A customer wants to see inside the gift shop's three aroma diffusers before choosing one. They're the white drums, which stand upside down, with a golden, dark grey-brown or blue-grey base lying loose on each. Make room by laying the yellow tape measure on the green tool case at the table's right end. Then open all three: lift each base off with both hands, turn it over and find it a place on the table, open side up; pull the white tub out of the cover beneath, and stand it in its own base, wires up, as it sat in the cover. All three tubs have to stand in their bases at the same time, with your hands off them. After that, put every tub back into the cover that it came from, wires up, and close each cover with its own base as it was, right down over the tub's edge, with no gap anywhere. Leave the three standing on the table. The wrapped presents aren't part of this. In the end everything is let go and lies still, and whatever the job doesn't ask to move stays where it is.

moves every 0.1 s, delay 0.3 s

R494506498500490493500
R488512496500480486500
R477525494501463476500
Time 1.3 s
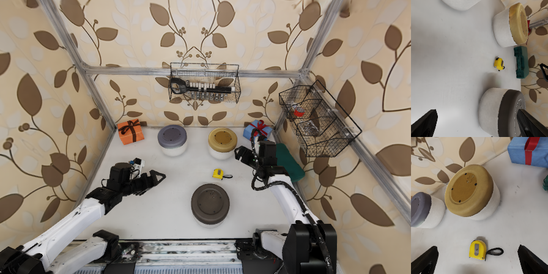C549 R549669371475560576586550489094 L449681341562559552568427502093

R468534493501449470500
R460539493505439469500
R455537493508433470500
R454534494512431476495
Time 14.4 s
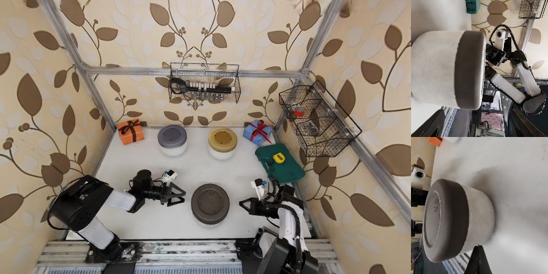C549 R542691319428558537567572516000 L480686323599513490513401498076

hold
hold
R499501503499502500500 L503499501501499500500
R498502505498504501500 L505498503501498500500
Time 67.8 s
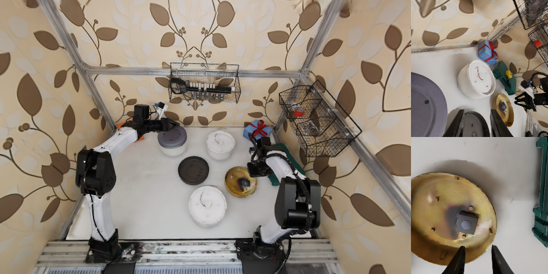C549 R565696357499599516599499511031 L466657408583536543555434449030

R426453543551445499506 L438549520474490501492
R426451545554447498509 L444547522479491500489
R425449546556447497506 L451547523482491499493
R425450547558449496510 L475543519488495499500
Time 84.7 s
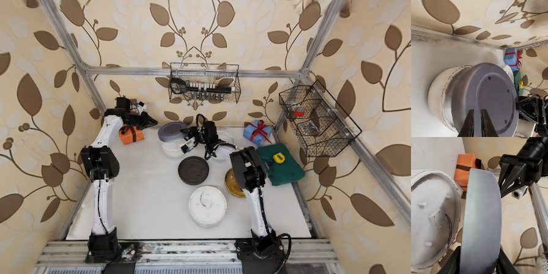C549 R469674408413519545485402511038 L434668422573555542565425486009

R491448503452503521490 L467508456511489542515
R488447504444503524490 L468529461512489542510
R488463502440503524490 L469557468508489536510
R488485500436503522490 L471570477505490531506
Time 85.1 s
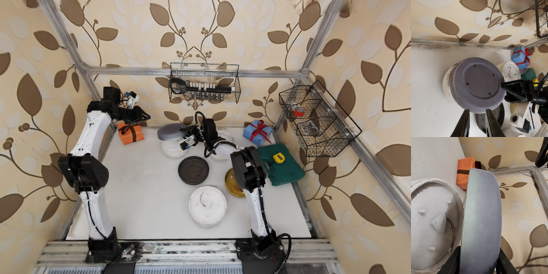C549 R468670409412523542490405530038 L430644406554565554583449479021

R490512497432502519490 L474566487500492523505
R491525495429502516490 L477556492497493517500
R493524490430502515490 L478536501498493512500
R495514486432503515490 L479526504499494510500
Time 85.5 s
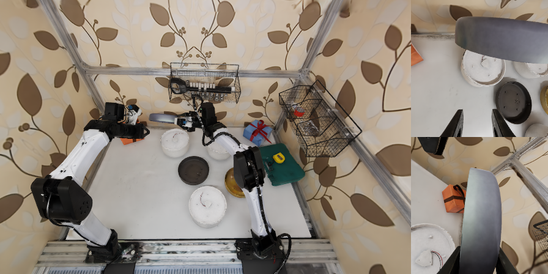C549 R464650411408519534512430570038 L430654388534573560594475477034

R496506481435503515490 L480520505499494509500
R497503478436503515490 L481521505498494508500
R499506474438503513490 L481524503497494508500
R500511469439502512490 L481525503496494508500
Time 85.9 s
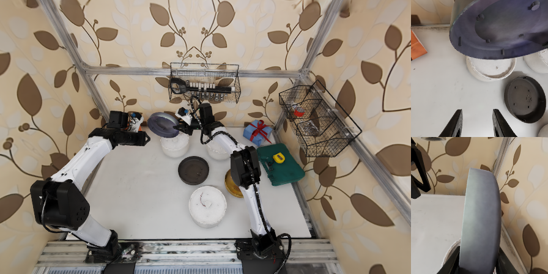C549 R462657408406526523521490597038 L429660386529574560596480478035

R502518466446502509490 L483523502496495507500
R503513465455502509490 L487516503497496505500
R503502472472501507490 L491513503497497503500
R502494479484500506490 L494511503498498502500
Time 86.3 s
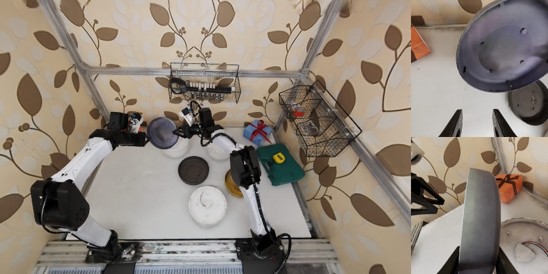C549 R462666402405528512525551582038 L428662386526575561596484479035

R500483488496499506490 L496509502
R500477492501498505490 L498505500
R499475494504498505490
R499474494505497505490
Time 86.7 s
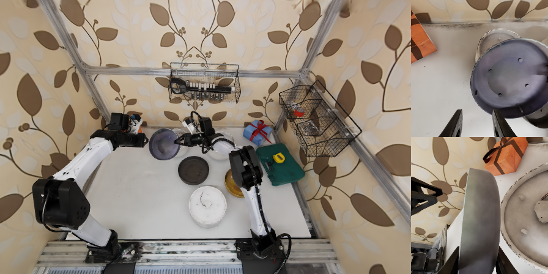C549 R463677395405530505528578557038 L426664386522577560597487482035

R499475494505497505490
R500476494505497504490
R500479495504498504490
R500487497503499502490
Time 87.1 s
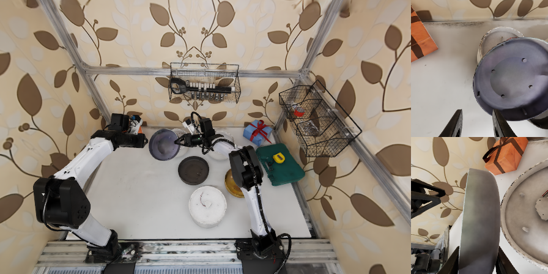C549 R463677394405529505527579555038 L425665386521577560598487482035

R500498498
R500506500
R500509500
R500507501
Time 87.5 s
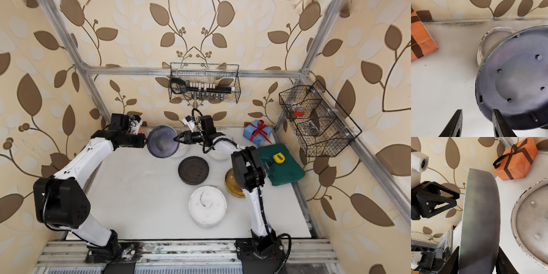C549 R463669393403525504522577560038 L425665386521577560598487482035

R500506501
R500506501
R500506501
R500506501
R500506501
R500506502
R500505502
R500505502
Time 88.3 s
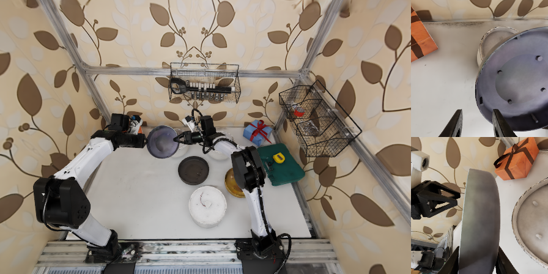C549 R463669393403525504522577560038 L425665386521577560598487482035

R500504501
R500503501
R500503501
R500503501
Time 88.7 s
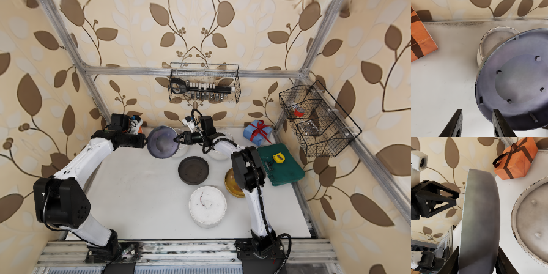C549 R463670393403526504523577559038 L425665386521577560598487482035

R500503501
R500503501 L500505501496500501500
R500503501 L500510502492500502500
L502516512490499503500
L503519521490499504500
L505520522494500503495
L505518518497500502495
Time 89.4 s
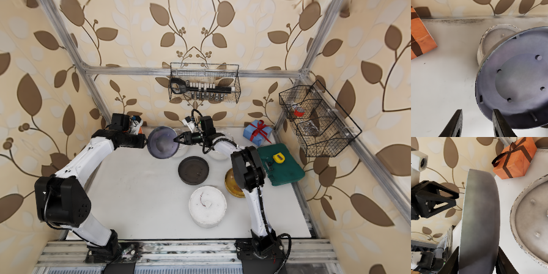C549 R463671393404526504524578559038 L425667387521579557598487483036

R500498500 L506513510498500502492
L506507508500500501495
R500498500 L505502507
L504499506
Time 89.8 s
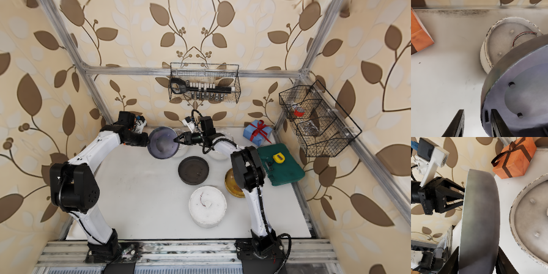C549 R463671393404526504524578559038 L425674392519584551598487484030

L503500505
L503500505
L503500505
L503501505
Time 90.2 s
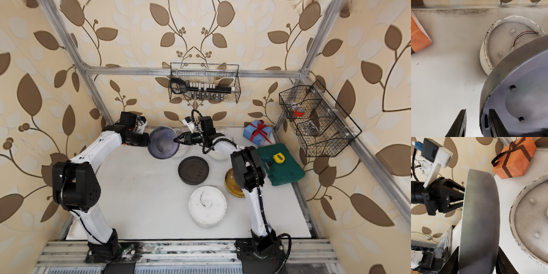C549 R463671393404526504524578559038 L426675393519584551598487484026

L503500504
L502498504
L501497502
L500497502
hold
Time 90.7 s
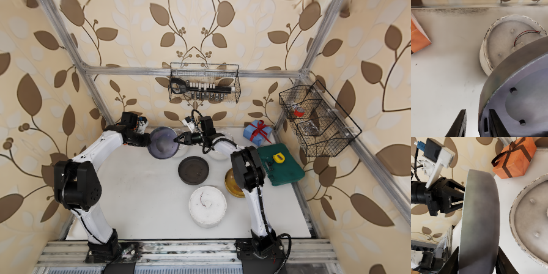C549 R463671393404526504524578559038 L426676394519584551598488484026

hold
hold
hold
hold
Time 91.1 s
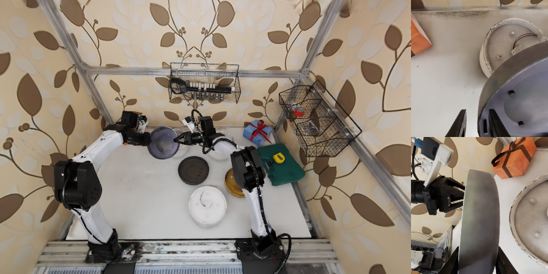C549 R463671393404526504524578559038 L426675395519583552598488484026

L500501499499500500474
L500501499499500500474
L500501499499500500491
hold
hold
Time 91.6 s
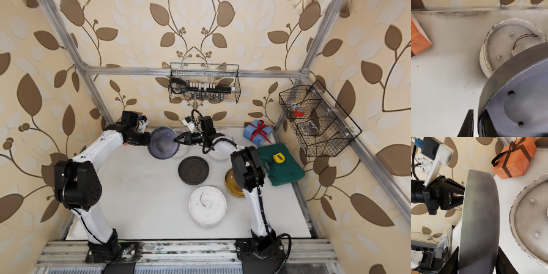C549 R463671393404526504524578559038 L427675395519583552598488484006

hold
R500499500500500500529
R500499500500500500529
R500499500500499500521
L501495502
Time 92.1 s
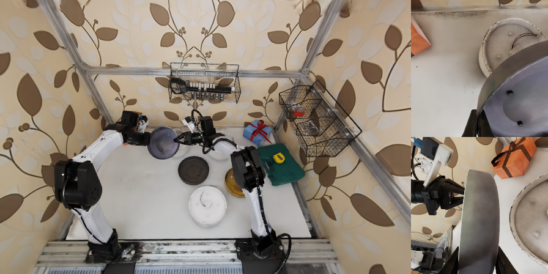C549 R463671393404526504524578558041 L427675394519584551598488483003

L501493502503501499498
L501493502503501500498
R512500496 L502493502503501500498
R524498493499497500500 L502493502503501500498
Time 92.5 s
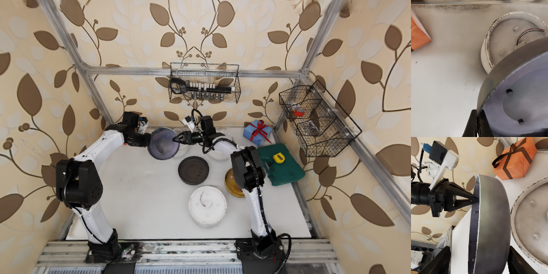C549 R463670393403526505523577560065 L426677394517585549598489485002

R536495492498497500500 L501493502503501500498
R545492492 L500494502503501500498
R542490495498501499500 L494499486495499502498
R534492496498502499500 L487505469486497504498
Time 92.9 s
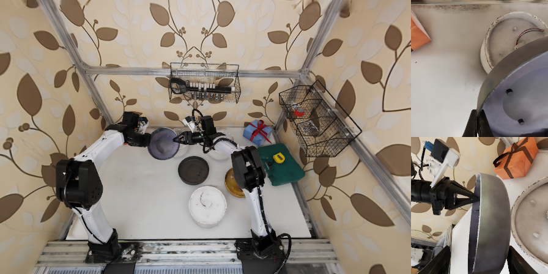C549 R465670393403525503522577561065 L426677394517585549598489485002

R520499494497502499500 L475513447476495508498
R510505493496501498500 L466516431469492510498
R505508493495501498500 L460526430469491510498
R504507494496501498500 L460537433470491510498
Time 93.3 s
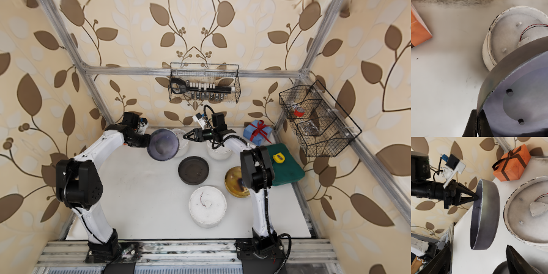C549 R477665394403524504521575562065 L425679391515588545599490487002

R504507495496501498500 L466553441473492508498
R504507495496501498500 L472566446475494507498
R504505496497501499500 L483563461481496504498
R503502497 L491559476488497502498
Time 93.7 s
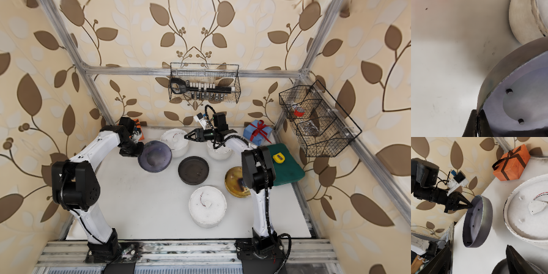C549 R478665394403524504521576562065 L415686376504597523600497496002

R502499499 L496546485491499500498
R500498501 L498536485491499500498
R500499502 L498525484491499500498
L498521481491499500498
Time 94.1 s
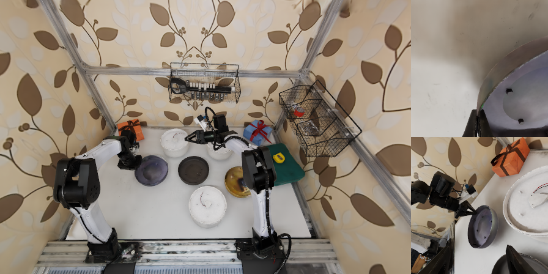C549 R479667392403525503522577559065 L410702366500600509600500500002

L497519479490499500498
L497518478489499500498
L497516479489499500498
L498515479489499500498
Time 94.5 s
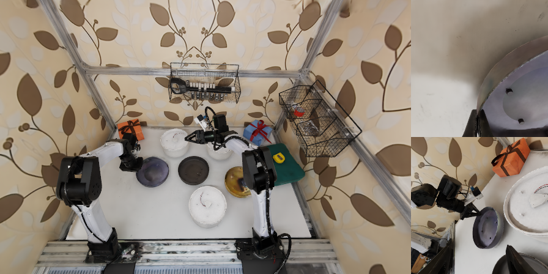C549 R479667392403525503522577559065 L410706367500599510600500500002

L498515479489499500498
L497515479490499500499
L497513480490499500498
L498511483492500500498
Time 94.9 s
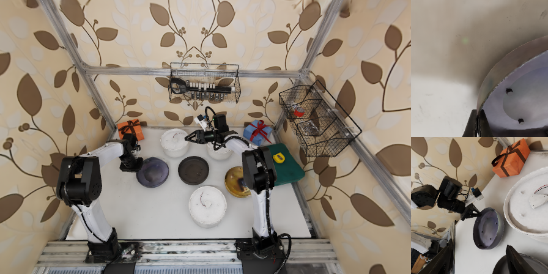C549 R479667392403525503522577559065 L410707367500600510600500500002

L498509488494500501499
L499506493497500501499
L498504497
L498504498
